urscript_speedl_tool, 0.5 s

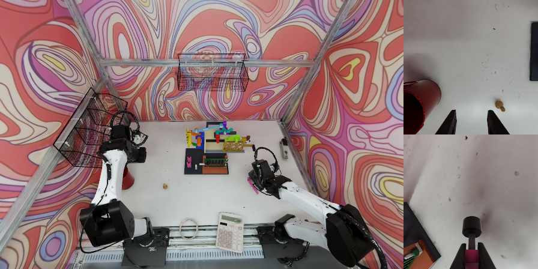R 291 823 398, 3 80 59, 57 48 -67, 12. L -291 690 426, 4 91 40, 100 -5 1, 32. Camera 890, 1 77 64, 100 -1 0

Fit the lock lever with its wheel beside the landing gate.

speedl(in_tool([-0.087, -0.122, -0.079, 0.32, 0.01, -0.57]), a=5) # right
rq_move(255) # right
speedl(in_tool([0.000, 0.000, 0.000, 0.00, 0.00, 0.00]), a=5) # left
rq_move(162) # left
